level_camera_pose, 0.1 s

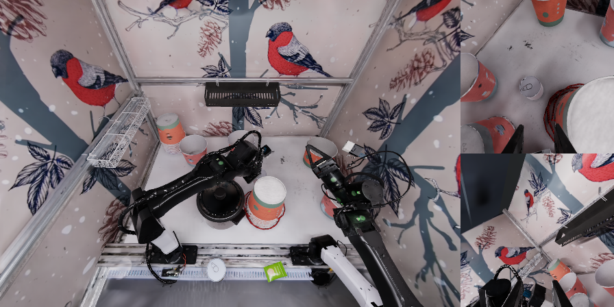R 258 409 376, -51 -36 78, 42 68 60, 27. L 106 580 420, 55 69 48, 54 16 -83, 27. Camera 849, 0 75 66, 100 0 0
R565602344449464578542568560027 L526645355555569548554516417027

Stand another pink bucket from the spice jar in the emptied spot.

L509649366546568557568514428027
